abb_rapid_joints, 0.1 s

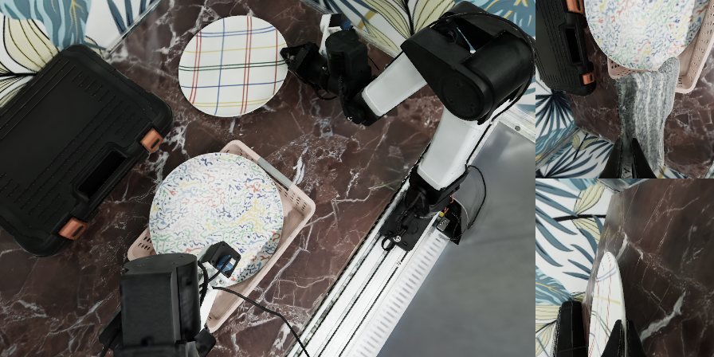R joints -16 104 26 56 -7 64, 406 -396 48, 91 -13 -38, -40 -34 -85, 4. L joints -49 85 97 -84 -20 44, 239 118 266, 43 0 -90, -90 2 -43, 10. Camera 145 8 755, 17 -21 -96, -80 -60 -1
T_ROB_R: MoveAbsJ [-16.3,103.9,25.7,55.9,-6.7,63.6], vmax, fine, tool0;
T_ROB_R: g_MoveTo 3.7;
T_ROB_L: MoveAbsJ [-49.3,85.0,97.0,-84.2,-19.5,44.1], vmax, fine, tool0;
T_ROB_L: g_MoveTo 10.0;

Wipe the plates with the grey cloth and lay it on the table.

T_ROB_R: MoveAbsJ [-15.8,104.4,25.7,57.6,-2.2,63.0], vmax, fine, tool0;
T_ROB_R: g_MoveTo 0.0;
T_ROB_L: g_MoveTo 0.0;
